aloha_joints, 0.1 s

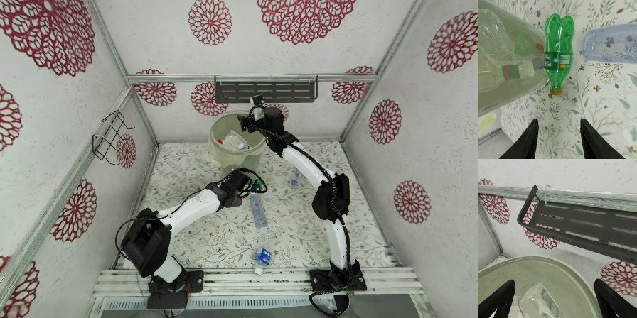R joints 28 129 124 -4 0 1, 587 18 346, 87 48 -13, 48 -88 0, 93. L joints -42 90 62 -31 -18 43, 321 87 133, 58 -10 -81, -81 -19 -55, 47. Camera -119 64 892, 64 0 -77, -1 -100 -1
[-0.735, 1.572, 1.081, -0.540, -0.314, 0.756, 0.50, 0.491, 2.255, 2.170, -0.073, -0.002, 0.018, 0.99]

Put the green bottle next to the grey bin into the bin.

[-0.735, 1.572, 1.081, -0.540, -0.314, 0.756, 0.49, 0.491, 2.253, 2.176, -0.072, -0.007, 0.014, 0.99]
